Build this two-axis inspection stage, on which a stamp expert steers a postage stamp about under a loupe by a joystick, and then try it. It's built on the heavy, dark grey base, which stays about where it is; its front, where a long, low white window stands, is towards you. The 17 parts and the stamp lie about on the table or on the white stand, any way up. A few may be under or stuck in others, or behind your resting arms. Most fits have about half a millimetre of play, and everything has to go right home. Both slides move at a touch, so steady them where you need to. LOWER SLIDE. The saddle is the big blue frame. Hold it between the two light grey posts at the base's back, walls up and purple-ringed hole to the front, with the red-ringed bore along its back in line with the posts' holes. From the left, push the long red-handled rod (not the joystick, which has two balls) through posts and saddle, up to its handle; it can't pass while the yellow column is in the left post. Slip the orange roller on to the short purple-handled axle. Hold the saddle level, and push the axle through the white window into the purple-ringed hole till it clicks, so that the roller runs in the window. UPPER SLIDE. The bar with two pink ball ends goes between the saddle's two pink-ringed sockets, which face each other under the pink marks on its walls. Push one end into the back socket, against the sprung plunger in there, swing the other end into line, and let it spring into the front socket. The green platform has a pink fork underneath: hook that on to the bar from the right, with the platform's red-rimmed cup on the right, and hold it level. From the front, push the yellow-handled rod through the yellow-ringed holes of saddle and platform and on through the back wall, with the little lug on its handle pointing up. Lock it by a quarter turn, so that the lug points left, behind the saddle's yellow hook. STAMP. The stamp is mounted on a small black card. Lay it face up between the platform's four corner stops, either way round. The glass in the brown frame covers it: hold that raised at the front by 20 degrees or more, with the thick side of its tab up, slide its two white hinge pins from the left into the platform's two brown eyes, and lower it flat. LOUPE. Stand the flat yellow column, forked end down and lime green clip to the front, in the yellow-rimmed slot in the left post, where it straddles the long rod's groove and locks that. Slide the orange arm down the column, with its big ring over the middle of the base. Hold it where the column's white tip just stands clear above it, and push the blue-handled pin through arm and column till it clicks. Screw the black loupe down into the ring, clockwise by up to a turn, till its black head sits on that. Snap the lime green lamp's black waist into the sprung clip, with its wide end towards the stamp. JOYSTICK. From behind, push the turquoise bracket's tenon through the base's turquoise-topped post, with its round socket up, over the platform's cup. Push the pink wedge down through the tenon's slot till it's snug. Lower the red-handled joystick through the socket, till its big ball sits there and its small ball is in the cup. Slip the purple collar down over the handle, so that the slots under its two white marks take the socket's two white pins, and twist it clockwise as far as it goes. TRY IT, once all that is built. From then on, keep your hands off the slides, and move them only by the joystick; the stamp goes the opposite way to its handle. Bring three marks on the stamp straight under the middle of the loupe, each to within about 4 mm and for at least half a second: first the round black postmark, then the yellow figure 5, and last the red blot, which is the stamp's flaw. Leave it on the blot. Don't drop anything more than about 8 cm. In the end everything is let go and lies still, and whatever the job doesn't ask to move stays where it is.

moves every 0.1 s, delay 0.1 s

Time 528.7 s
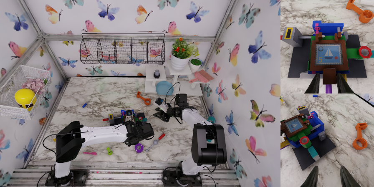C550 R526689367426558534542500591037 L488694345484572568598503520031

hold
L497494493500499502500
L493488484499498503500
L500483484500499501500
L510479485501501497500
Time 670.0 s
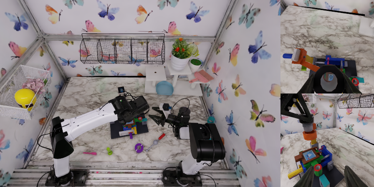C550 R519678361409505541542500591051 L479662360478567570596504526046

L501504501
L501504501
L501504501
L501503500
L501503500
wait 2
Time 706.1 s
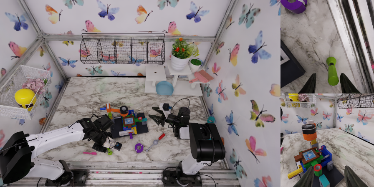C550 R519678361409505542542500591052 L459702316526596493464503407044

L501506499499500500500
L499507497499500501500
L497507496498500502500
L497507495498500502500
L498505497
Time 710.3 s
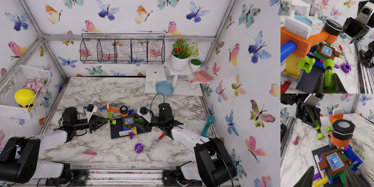C550 R496678347409534524526500597052 L454684348593523529536459416018

L498490510509501498490
L500482507512502498490
L500481506511502498490
L500483506510502499490
L500484506509502499490
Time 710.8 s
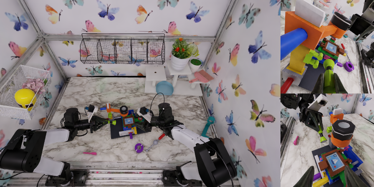C550 R496678347409533524525500597052 L453688350593524529537457417018

L500485505509501499490
L500488504507501499490
L500492501504501499490
L500495501
L500498500
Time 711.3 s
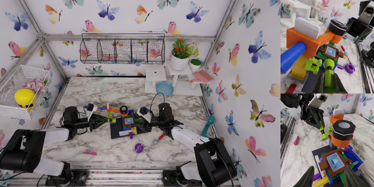C550 R496678347409533524525500597052 L453684351593520529535463414018

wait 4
L499501503500498501490
L498501506
L497500507501497502490
L496501510501497502490
L496503510500496502490
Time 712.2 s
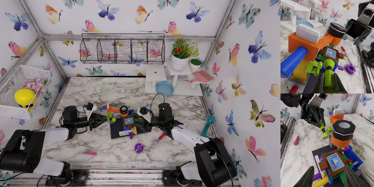C550 R496678347409533524525500597052 L453683352593519530535465413018

L496504509499496502490
L498506507498496502490
L498507505497497502490
L498507504497497502490
L499507504497498501490
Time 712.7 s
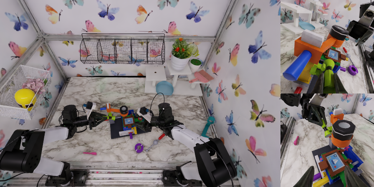C550 R496678347409533524525500597052 L452682354593519531536467413018

L499507504497498501490
L499506504498498501490
L499505503498498501490
L499504502
L500502501
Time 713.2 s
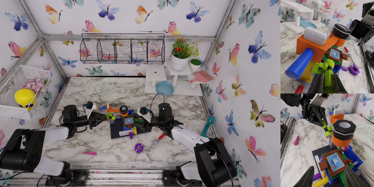C550 R496678347409533524525500597052 L452683355592521533538466414018

hold
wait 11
L500500501
L499500504
L499500506
L498499508
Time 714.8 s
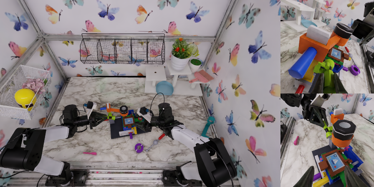C550 R496678347409533524525500597052 L452684355592521533538465414018

L498499509
L498499511
L496498514503497502490
L494498517505495503490
L492496520507492504490
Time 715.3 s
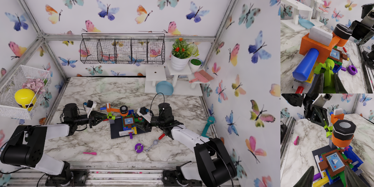C550 R496678347409533524525500597052 L452684356594520529535462414018

L491495523508490505490
L489495527509488506490
L487494531511486507490
L487494530511487507490
L487494529510487507490
L489495525509489505490
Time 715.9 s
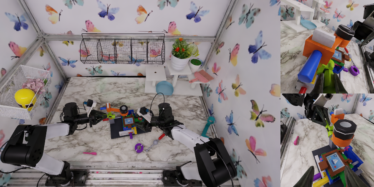C550 R496678347409533524525500597052 L451683358592521532538464415018

L490495519508491504490
L493496516507493504490
L495497513506494503490
L495497512506495503490
L496497509505496502490
L498498507504497502490
L498498506504497502490
L499499504503498501490
L501500501502500501490
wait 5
L500500501501499501514
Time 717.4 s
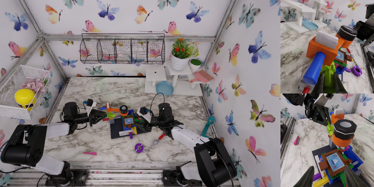C550 R496678347409533524525500597052 L451683359592521533538466414018

L500500501501499500512
L500500501501499500510
hold
L501501497
L500502497
